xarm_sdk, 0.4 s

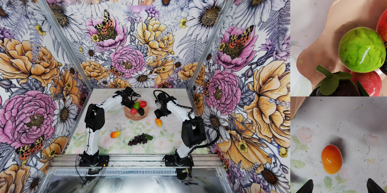R 314 -197 116, 14 6 -99, 40 -92 0, 77. L 441 78 80, 29 -15 -95, -56 -83 -4, 48. Camera -131 -58 889, 65 0 -76, 0 -100 0
right.set_servo_cartesian([313.8, -197.1, 116.3, 179.9, -9.0, 23.7])
right.set_gripper_position(691)
left.set_servo_cartesian([441.1, 78.0, 79.6, -177.6, -18.9, -35.0])
left.set_gripper_position(436)

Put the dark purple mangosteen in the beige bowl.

right.set_gripper_position(698)
left.set_servo_cartesian([449.2, 75.8, 78.2, -177.2, -20.5, -35.7])
left.set_gripper_position(41)
